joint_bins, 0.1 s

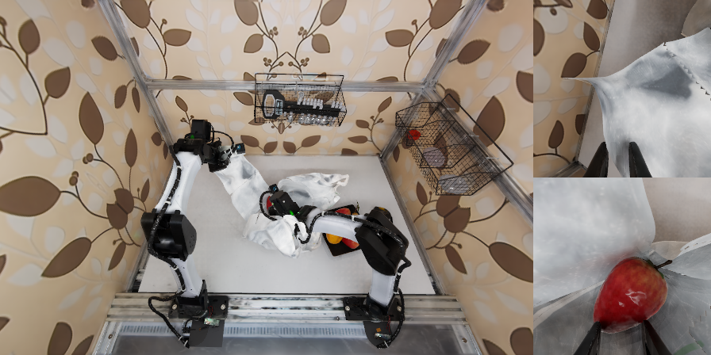R joints 49 110 70 -7 16 16, 357 37 78, 63 31 -71, 45 -89 1, 33. L joints -3 106 111 -59 18 73, 466 227 262, 54 -33 -77, -84 -24 -48, 16. Camera -122 69 890, 62 0 -78, 1 -100 0

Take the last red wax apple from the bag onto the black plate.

126 132 129 127 132 133 75 127 128 128 125 131 126 0
